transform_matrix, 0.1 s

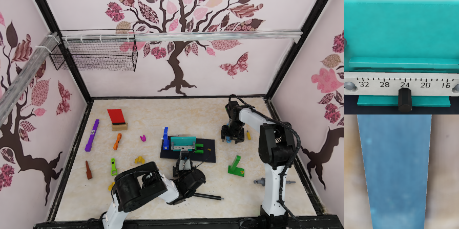R 412 -254 16, 1 0 -100, -20 -98 0, 61. L 300 3 51, 96 0 -26, 0 -100 1, 22. Camera -126 64 894, 64 -1 -77, -3 -100 0
right matrix: 0.979 -0.204 0.008 0.412 -0.204 -0.979 -0.004 -0.254 0.009 0.002 -1.000 0.016; gripper: 0.061
left matrix: 0.265 -0.002 0.964 0.300 0.008 -1.000 -0.004 0.003 0.964 0.009 -0.265 0.051; gripper: 0.022

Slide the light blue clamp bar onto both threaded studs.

right matrix: 0.979 -0.204 0.006 0.412 -0.204 -0.979 0.002 -0.254 0.005 -0.004 -1.000 0.016; gripper: 0.022
left matrix: 0.264 -0.004 0.965 0.300 0.007 -1.000 -0.006 0.003 0.965 0.009 -0.263 0.051
